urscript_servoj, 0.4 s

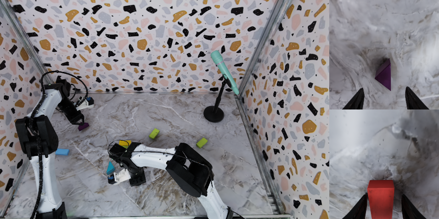R joints 60 121 84 -53 0 -47, 197 32 16, 1 0 -100, 96 29 1, 50. L joints 8 138 125 -72 8 59, 488 350 71, 11 -14 -98, -78 -62 0, 57. Camera -129 -63 897, 64 -3 -77, -2 -100 3
servoj([1.0504, 2.1036, 1.4670, -0.9266, -0.0056, -0.8213]) # right
rq_move(119) # right
servoj([0.1345, 2.4058, 2.1786, -1.2536, 0.1421, 1.0305]) # left
rq_move(99) # left

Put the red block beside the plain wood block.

servoj([1.0510, 2.0986, 1.4677, -0.9269, -0.0073, -0.8199]) # right
rq_move(125) # right
servoj([0.1345, 2.4059, 2.1829, -1.2532, 0.1436, 1.0311]) # left
rq_move(100) # left
